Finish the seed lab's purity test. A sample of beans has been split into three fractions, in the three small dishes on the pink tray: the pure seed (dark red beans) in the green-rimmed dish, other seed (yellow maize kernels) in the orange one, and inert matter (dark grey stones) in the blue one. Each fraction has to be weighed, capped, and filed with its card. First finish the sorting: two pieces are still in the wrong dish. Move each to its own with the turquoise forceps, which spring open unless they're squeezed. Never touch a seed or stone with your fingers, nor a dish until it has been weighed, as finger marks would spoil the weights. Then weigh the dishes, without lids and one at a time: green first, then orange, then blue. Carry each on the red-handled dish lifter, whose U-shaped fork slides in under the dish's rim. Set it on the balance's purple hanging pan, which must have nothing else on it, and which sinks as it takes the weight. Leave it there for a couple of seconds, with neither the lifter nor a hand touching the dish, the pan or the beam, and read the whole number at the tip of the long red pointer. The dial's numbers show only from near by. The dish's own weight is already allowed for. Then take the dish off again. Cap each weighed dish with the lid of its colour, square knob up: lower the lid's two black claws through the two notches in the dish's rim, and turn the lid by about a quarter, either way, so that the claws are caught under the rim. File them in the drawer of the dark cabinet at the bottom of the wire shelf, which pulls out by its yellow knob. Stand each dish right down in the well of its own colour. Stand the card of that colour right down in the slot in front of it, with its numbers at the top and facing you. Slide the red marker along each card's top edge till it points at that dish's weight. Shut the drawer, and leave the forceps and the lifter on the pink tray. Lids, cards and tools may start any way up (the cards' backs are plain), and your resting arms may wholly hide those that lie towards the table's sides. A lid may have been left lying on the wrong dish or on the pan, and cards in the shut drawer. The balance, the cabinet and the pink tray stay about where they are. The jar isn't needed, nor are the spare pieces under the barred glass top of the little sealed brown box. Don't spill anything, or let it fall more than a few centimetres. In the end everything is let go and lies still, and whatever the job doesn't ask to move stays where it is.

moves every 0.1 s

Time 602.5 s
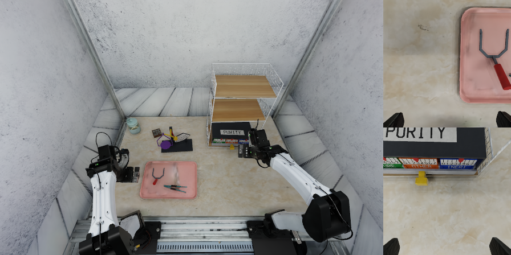C549 R576687373504582557600499494092 L421687337501595532600499500093

R525495464488496501500
R518497470490495501500
R517497470490495501500
R518497469490494501500
R523495465489495501500
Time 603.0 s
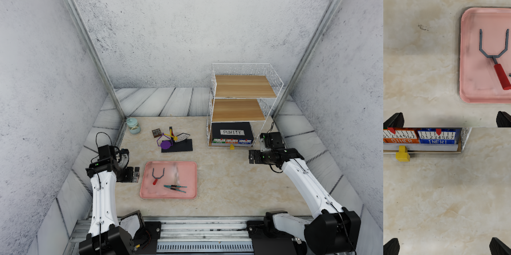C549 R586685361505587548600498494092 L421687337501595532600499500093

R517494472491495501500
R516494471491494501500
R517495469491493502500
R521495467492494502500
R515495472493494502500
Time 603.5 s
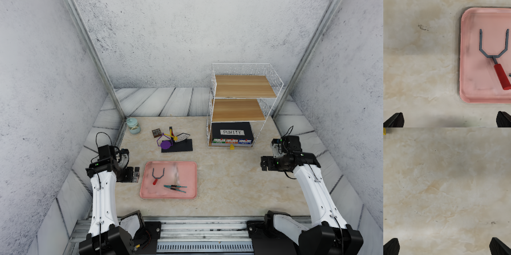C549 R597683349506592540600497493092 L421687337501595532600499500093

R509500477494492502500
R506504482495493503500
R506506484496494503500
R503507486497494503500
R500509488496494503500
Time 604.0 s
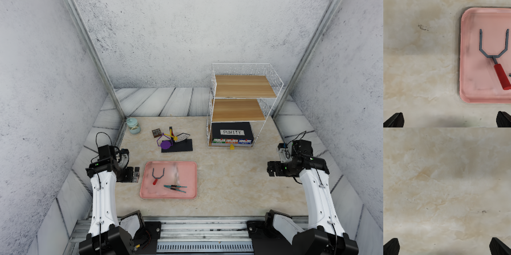C549 R602683342505593537600496496092 L421687337501595532600499500093

R499509490496495503500
R500508491497496503500
R500508491497496504500
R500507491498496504500
R499507493498496504500
